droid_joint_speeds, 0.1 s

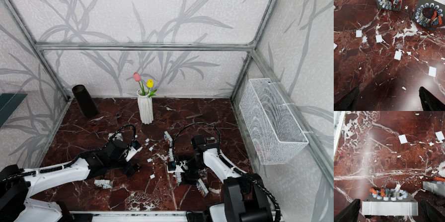R joints 11 79 41 -50 -32 -87, 186 -177 60, -7 54 -84, 99 14 0, 87. L joints -44 83 41 -9 2 5, 252 44 71, 41 -46 -79, -76 -65 -1, 86. Camera -102 -110 867, 64 -1 -76, 0 -100 1

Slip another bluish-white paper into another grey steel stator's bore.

[0.00, 0.00, 0.00, 0.00, 0.00, 0.00, 0.07, 0.06, 0.38, 0.00, 0.37, 0.21, 0.20, 0.07]
